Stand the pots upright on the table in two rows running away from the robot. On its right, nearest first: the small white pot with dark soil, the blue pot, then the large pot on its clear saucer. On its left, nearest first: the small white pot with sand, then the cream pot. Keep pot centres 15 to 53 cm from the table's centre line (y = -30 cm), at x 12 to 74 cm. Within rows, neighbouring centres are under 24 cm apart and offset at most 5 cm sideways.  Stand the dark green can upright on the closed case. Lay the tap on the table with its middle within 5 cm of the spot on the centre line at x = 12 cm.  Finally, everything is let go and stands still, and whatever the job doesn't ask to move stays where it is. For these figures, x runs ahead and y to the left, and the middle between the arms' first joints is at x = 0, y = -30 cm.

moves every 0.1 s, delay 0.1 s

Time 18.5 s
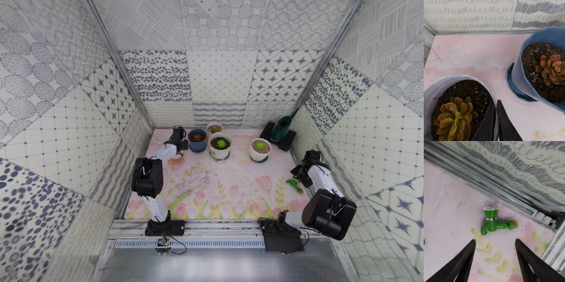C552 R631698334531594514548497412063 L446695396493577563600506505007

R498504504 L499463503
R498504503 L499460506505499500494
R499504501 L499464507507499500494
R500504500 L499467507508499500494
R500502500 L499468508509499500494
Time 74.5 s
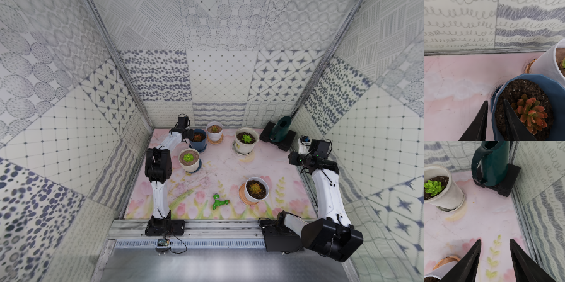C552 R613666353512576564598499482046 L456693418507576565600495494027

L497506498
L497507497
L497507497498500500490
L497505498499500500490
L498502499499500500494
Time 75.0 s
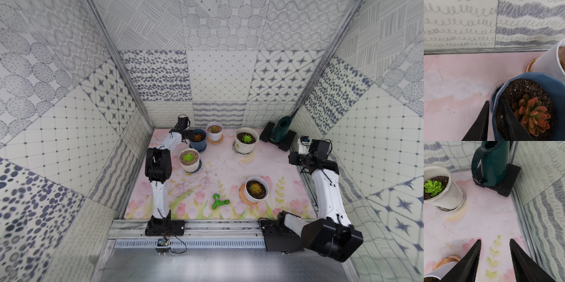C552 R613666353512576564598499482046 L456694418507576565600495494020

L499502499
hold
hold
L500501499500500500483
L500501499500500500483
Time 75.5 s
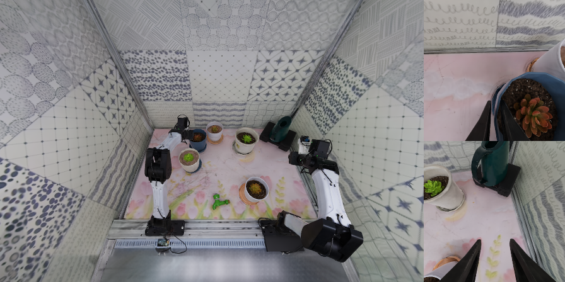C552 R613666353512576563598499482046 L456694418508576565600495494012

L500501500500500500494
L500501500500499500494
L499501500500499500494
L499494500
L500487500
L500477500
L500468500
L500464501
L501461504503500499494
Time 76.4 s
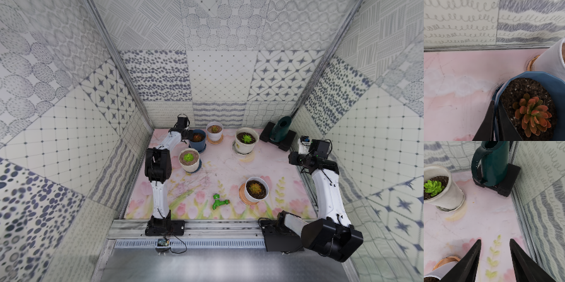C552 R613666353512576563598499482046 L455694416506579561600496495007

L502463508506500499494
L503464511508500498494
L504466512509500498494
L504466512509500498494
L504466513510500498494
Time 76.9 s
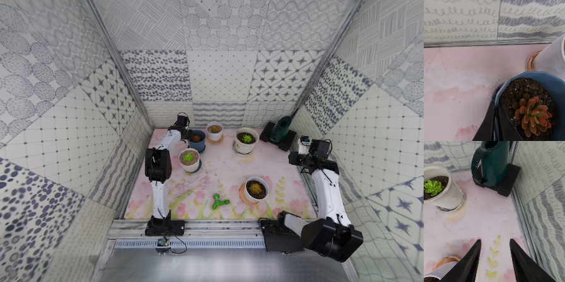C552 R613666353512576563598499482046 L454693414505582557600497495007

L505465514511500497494
L505467514510500497494
L504473511509501498494
L503478508507500498494
L503486504505500498494
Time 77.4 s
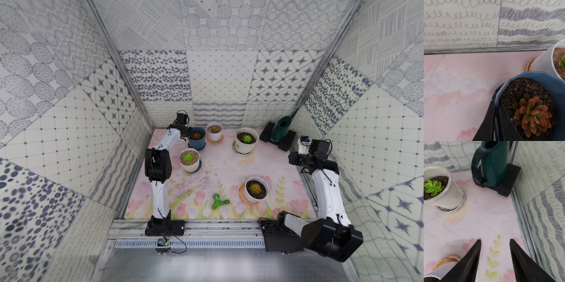C552 R613666353512576563598499482046 L455688417505579562600497495007

L502489501503500498494
L501490500
L501491499
L501492499
L501494499
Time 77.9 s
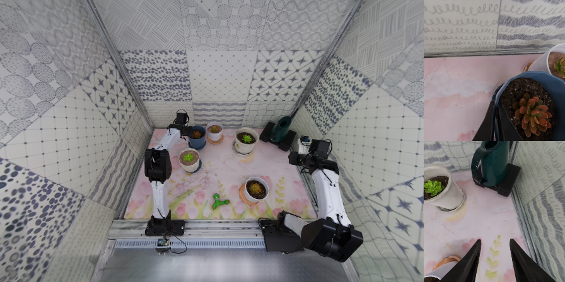C552 R613666353512576563598499482046 L455686418506577564600496495007

hold
L500503499
L499505498
L499506498
L500506498
L500505499
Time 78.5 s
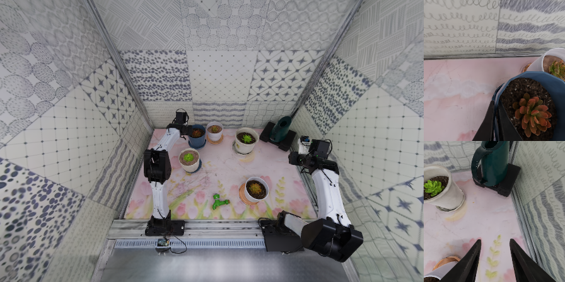C552 R613666353512576563598499482046 L455684418507576565600495495007

L500503499
L500502500
L500502500
L500502500
L507501490
L514499481
L532496468499504501494
L548487462501508501494
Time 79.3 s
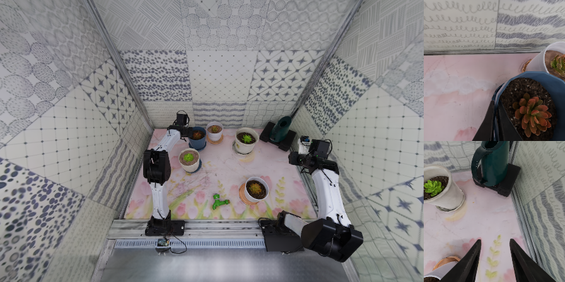C552 R613666353512576563598499482046 L457686414507578563600495495007

L565482464503513500494
L574482467504516500494
L576487471503519500494
L576495472501520500494
L573500466500522501494
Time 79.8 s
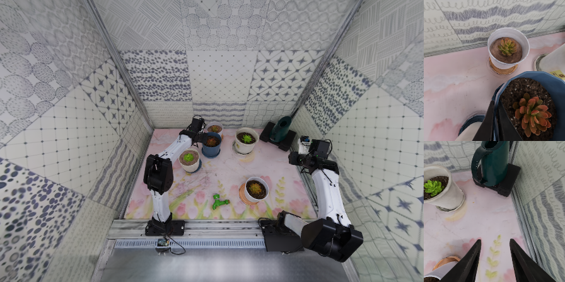C552 R613666353512576563598499482046 L486681399521576561596495473007

L572501461500524501494
L571499456501524502494
L570498452501524502494
L572496457501522501494
L575493463500521501494
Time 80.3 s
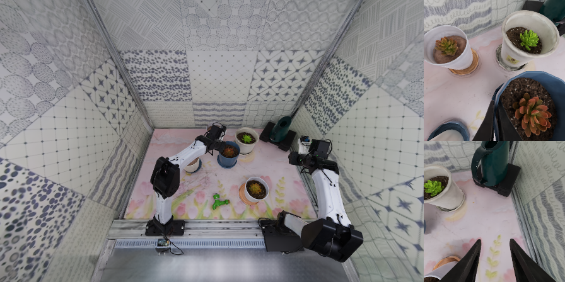C552 R613666353512576563598499482046 L517681383539576552584495445007

L575496480500516501494
L575506494500511501494
L559532502498506504494
L542553503496502507494
L520561503495499508494
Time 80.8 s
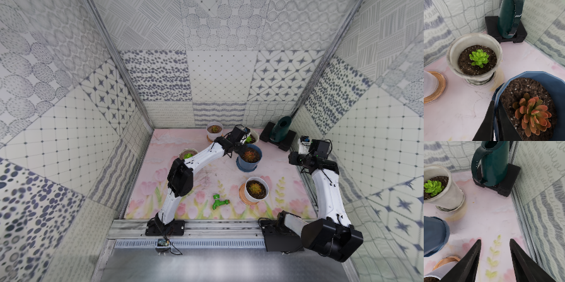C552 R613666353512576563598499482046 L549676376553571546571494429007

L508557504496498507494
L502541506499497504494
L502531506500498502494
L502524507
L502520506
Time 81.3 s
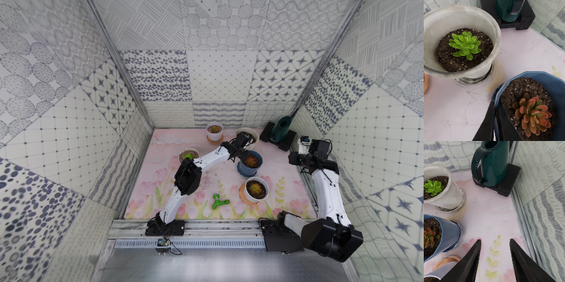C552 R613666353512576563598499482046 L552689375549576543571494430007

L501520505
L500521504499498503494
L500522504499498503530
L499522503499498503530
L498523502498499504521
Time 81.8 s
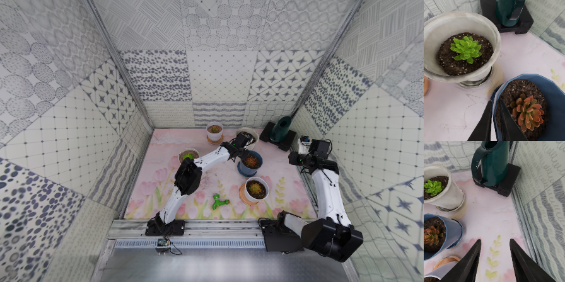C552 R613666353512576563598499482046 L553687377551573545571493430025

L493528498496500507500
L492530495495500508500
L492523495496500507500
L493515495497500506500
L494508496498500504500
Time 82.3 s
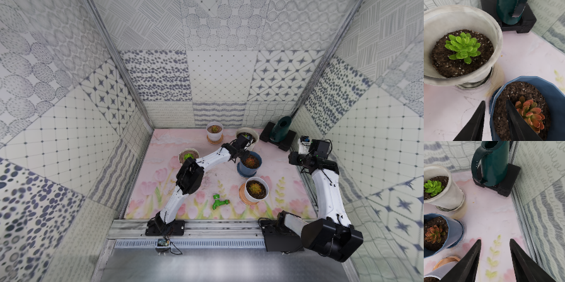C552 R613666353512576563598499482046 L554692377550574545572493431036

L496504497499501503500
L498502499
L499501499
hold
hold
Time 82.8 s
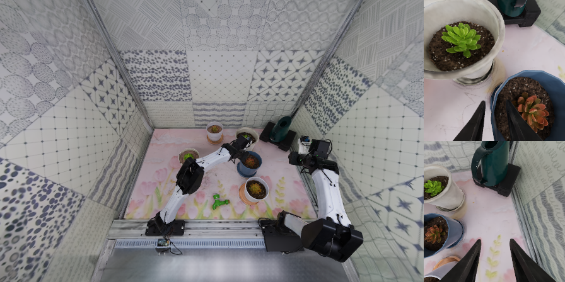C552 R613666353512576563598499482046 L552694376548576543572495431036

hold
L501485501
L501472501
L501464501
L501462501
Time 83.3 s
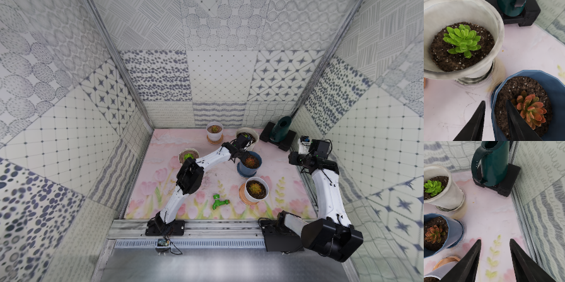C552 R613666353512576563598499482046 L552691376547577543572495430036

L496470501
L492475502
L476479513502500501500
L462482524505500502500
L444482537511501503500
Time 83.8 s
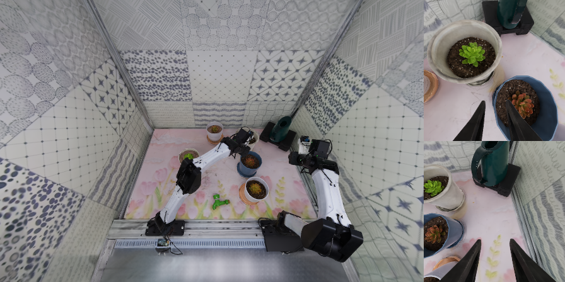C552 R613666353512576563598499482046 L550683378546577544572497430036

L435473544517502502500
L437461548523504500500
L444454552527506499500
L454458551526507498500
L460466548523507499500
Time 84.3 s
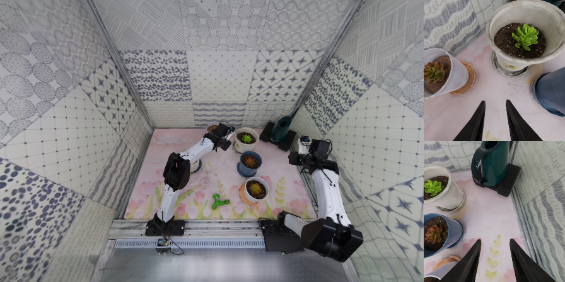C552 R613666353512576563598499482046 L521686395537576554572513432036

L469472540517506498500
L476473533513506497500
L486475524509505496500
L493478519507505495500
L501480513506504495500
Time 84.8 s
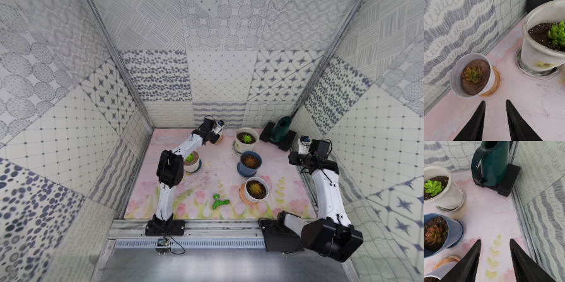C552 R613666353512576563598499482046 L506683409537569562570523432036

L505485508504504496500
L507487505504503496500
L507486505504502496500
L506486505504502496500
L505486505504502496500
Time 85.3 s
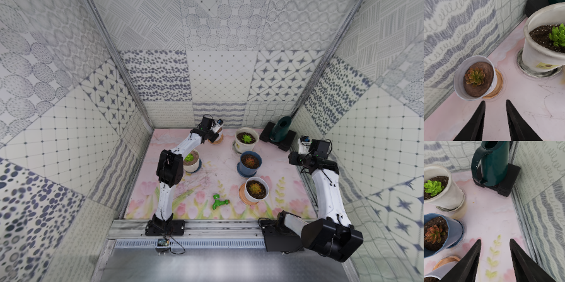C552 R613666353512576563598499482046 L505682410539568562569523431036

L505486505504501497500
L503489504503501497500
L501492503
L500497501
hold
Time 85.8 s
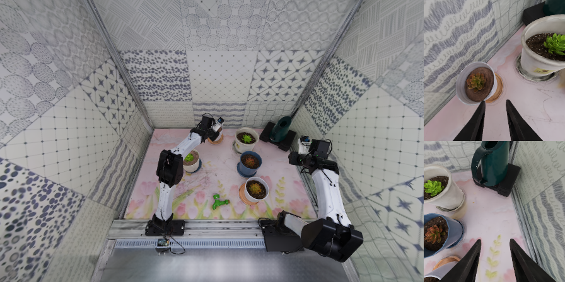C552 R613666353512576563598499482046 L507679411543565563568523430036

hold
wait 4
L504501507
L509502514499499499500
L515508523497499499500
L519520525494500499500
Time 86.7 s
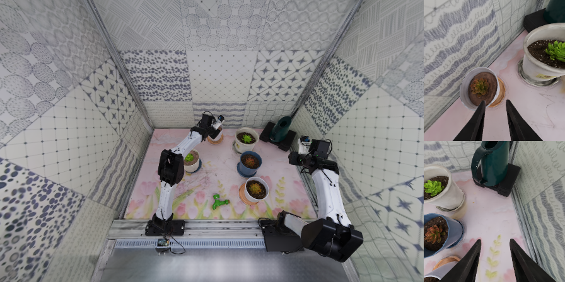C552 R613666353512576563598499482046 L509675416544561566569525432036

L518530521491500499500
L516536514489500499500
L512538508489500500500
L511536505490500500500
L508539501491500501500
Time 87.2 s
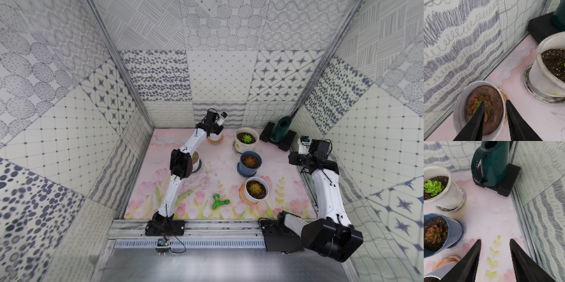C552 R613666353512576563598499482046 L515681427546561565569521431036

L506542498492499501500
L503539495493500501500
L503533495495500501500
L503523496496500500491
L504512498498500500491
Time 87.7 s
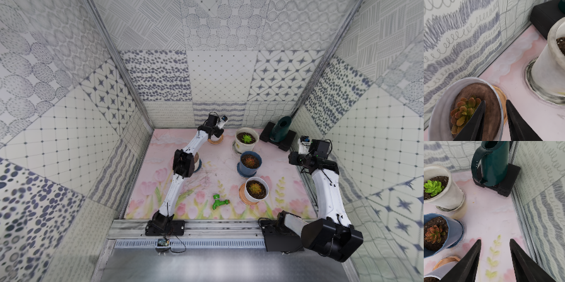C552 R613666353512576563598499482046 L516692428545565561569518430034

L504507498499500499495
L503508497
L503509497
L503509496
L502505497498500500490
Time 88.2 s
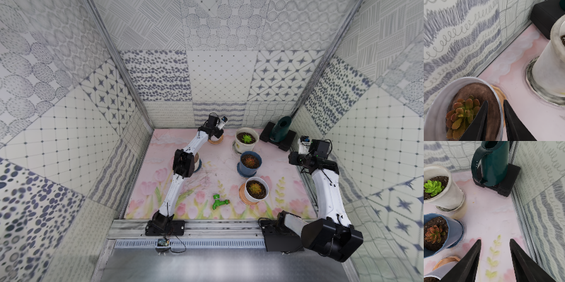C552 R613666353512576563598499482046 L516693428545565561569518430027

L502503498499500500490
L500503498499500500494
L500502499
hold
L500498500
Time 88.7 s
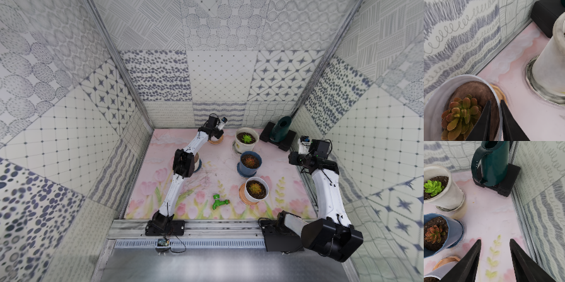C552 R613666353512576563598499482046 L516695428545566561570517430018

L500498500500500500483
L500498500500500500483
L499500499499499501492
L500500499500500501491
L500500500500500501491
